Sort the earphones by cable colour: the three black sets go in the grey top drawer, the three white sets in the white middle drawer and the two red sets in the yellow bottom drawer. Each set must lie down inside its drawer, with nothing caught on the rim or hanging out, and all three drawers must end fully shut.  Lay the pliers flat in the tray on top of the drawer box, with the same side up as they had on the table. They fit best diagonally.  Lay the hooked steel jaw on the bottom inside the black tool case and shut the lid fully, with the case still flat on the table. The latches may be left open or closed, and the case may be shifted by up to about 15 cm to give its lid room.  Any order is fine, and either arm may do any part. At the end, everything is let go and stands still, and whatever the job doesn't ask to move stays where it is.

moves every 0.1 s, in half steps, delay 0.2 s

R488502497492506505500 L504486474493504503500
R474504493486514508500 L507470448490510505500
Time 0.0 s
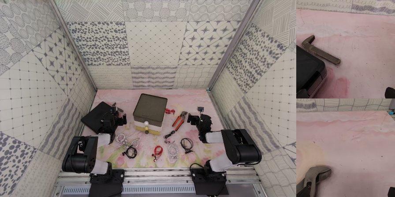C550 R597699377509541591600498490093 L448695371507545589599490497093

R462504493481520512500 L510456428486514508500
R464494494481526514500 L514458419483516508500
R474496493480530513500 L518482412473518509500
R478504486477532514500 L519492410468518510500
R478508482475534513495 L522484412469520511500
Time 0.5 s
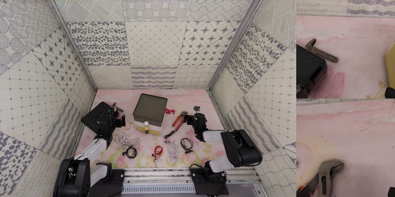C550 R589701377512551585599503484093 L448685360510547588599493492093

R478506479474534512495 L526472414471520512500
R476506478474534512500 L527468413472520511500
R476508478474534512500 L530470412472520511500
R478516474472534511500 L530472412471518512500
R478524472469532509500 L530472412471518512500
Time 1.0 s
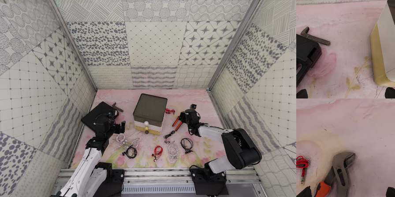C550 R581701375518563575595510469089 L453677345517559579598497482093

R479522470469532509500 L529468417473514513500
R477518469470532507500 L528466418473512513500
R477516469470532507500 L527464420474508512500
R477516469471530505495 L525462423476504511500
R478516467471530505495 L524466428476502511500
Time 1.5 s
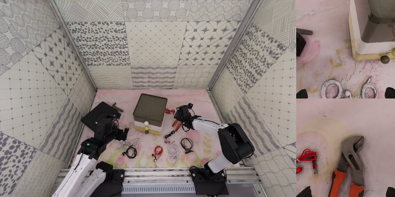C550 R573703373521577561588512453089 L463667330525569568594500465093

R478514467471528505500 L521470437478500512500
R486512470477522502500 L503480457482494510500
R497510472483514501500 L495482466486490510500
R504508474488508497500 L495482471489490510500
R505506482490504496500 L504476472491494506500
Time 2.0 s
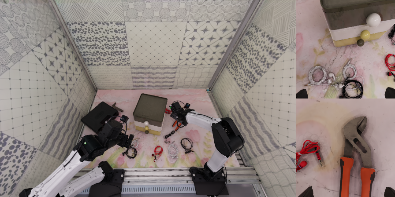C550 R568705370524584548580511440085 L471661319527578557590500457093

R503502488493502496500 L502476478492494505500
R501502491495502497500 L496480483495492504500
R502500494 L495482485497492505500
L494482487498494503500
L495482490498494503500
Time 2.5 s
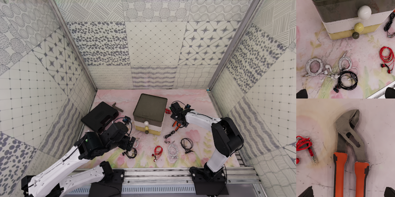C550 R569706368526586544578508438085 L474658314526582552589501455093

L495482492499494502500
L498482492
L494486494501494503500
L491488499501494503500
L489490502502492501500
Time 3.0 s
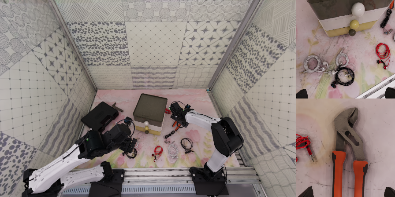C550 R569706368526586543578507438085 L476656312525583550589501454093

L488488504502494501500
L488488504503494499500
L491488504
L491490504
L493494503
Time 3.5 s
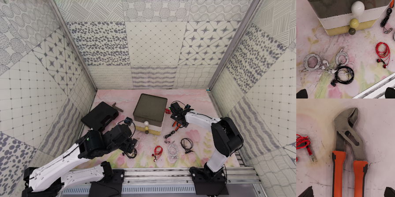C550 R569706368526586543578507438085 L475656311524583550589501455093

L496496502
hold
hold
hold
hold
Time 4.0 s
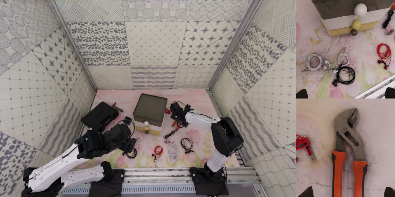C550 R569706368527586543578507438085 L474655312523583551590501457093

hold
R506526513500504500500
R514552526500510500500
R518560528500512500500
R520554524502510501500
R517540522503506502500
R514532516505504503500
R513532506
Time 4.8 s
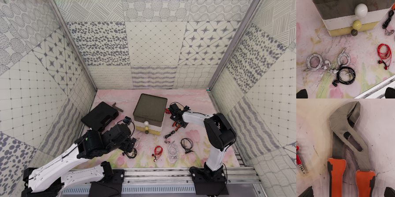C550 R570715372529586542576506436085 L474655312523583551590501457093

R513524499
R513518494
R513514491
R513514491
R513514491
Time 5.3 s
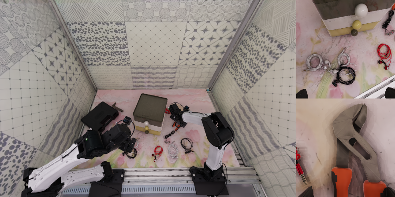C550 R570717374528585544575509435085 L474655312523583551590501457093

R513514491
R511512490
R508510491
R503506495497500498460
R500504496497500501460
R499504497497500501460
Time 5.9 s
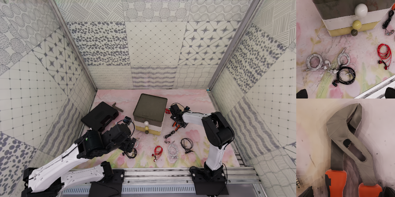C550 R572718373529585543575507435066 L474655312523583551590501457093

R497502498499500502464
R498502499499500502463
R498502499499500502463
R498488499
R498474499
R498438499
R498402499
R498404503
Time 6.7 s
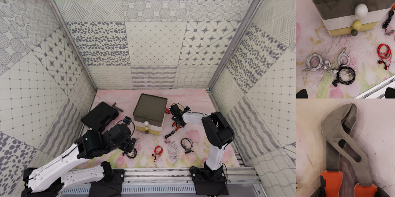C550 R572718372529586542575506435063 L474655312523583551590501457093

R498414511511500502490
R497434517512502503490
R498448515511502502490
R497450517512502503490
R493448522515502502490
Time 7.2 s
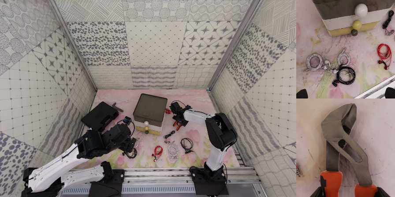C550 R572713369530588536576501435063 L474655312523583551590501457093

R493452522517500503490
R497462517512500503490
R502480511507502500490
R503494507
R503502502
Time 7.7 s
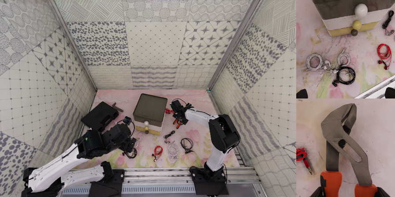C550 R571706372528587542576507435063 L474655312523583551590501457093

R504506500
R503506499
R503506499
R501506498
R501506498
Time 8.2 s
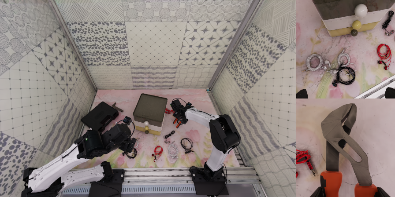C550 R572706373529586542575507435063 L475655312523583551590501457093

R500506500
R501506498
R500506500
R498506499
R485462498500486500490
R471418498500470500490
R458376499502458501490
R444346498502448504490
R440338493502444504490
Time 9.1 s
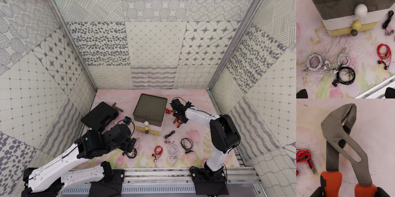C550 R571700373528586543580504440063 L475655312523583551590501457093

R441350484498442503490
R442366475493440500490
R441372470491438499490
R429382470493436500490
R417396471493436500490
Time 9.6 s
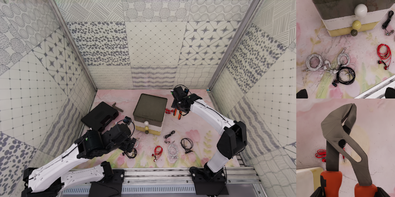C550 R560670377513584553594507466063 L475655312523583551590501457093

R407432472491438499490
R399466476487442499490
R412494478487450499490
R409504480488454500490
R403502481492454502490
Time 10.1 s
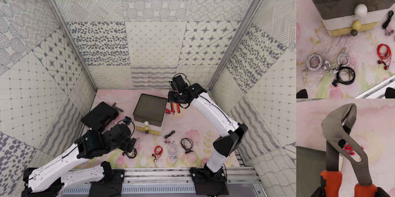C550 R545652376497584554600506497063 L475655312523583551590501457093

R395498486495456504490
R390502487497456508490
R390508487497458508490
R394510488497460508490
R414506490497466508490
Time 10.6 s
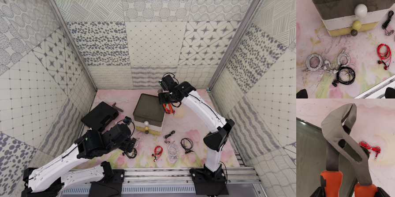C550 R529654375488586549598504518063 L475655312523583551590501457093

R424502490497470508490
R432500488497472508490
R435498487499474509490
R439500485499476509490
R443502485497478508490
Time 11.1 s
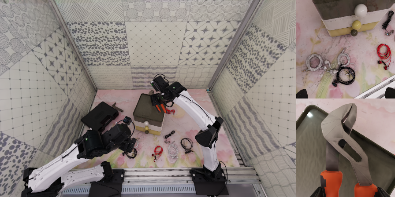C550 R517656376481586547595503531063 L475655312523583551590501457093

R448498488499480509490
R452498491499480509490
R454498487497482508490
R453496489498482511490
R453498489496482510490
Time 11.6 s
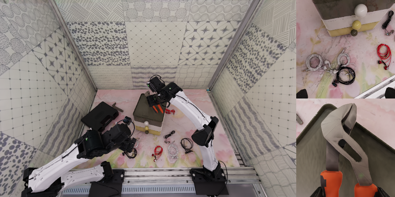C550 R512657375479586546593503537063 L475655312523583551590501457093

R460500484496484510490
R465496488497486508490
R469496485497486508490
R471496486497486508490
R471498486498488511490
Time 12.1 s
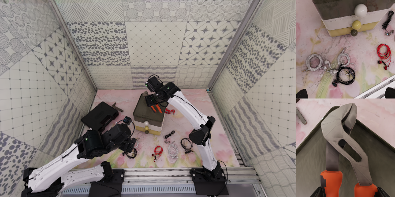C550 R510657376478586545592503539063 L475655312523583551590501457093

R473496487498488511490
R473496490499490509490
R481490493500492507490
R489490498501496506490
R496490502
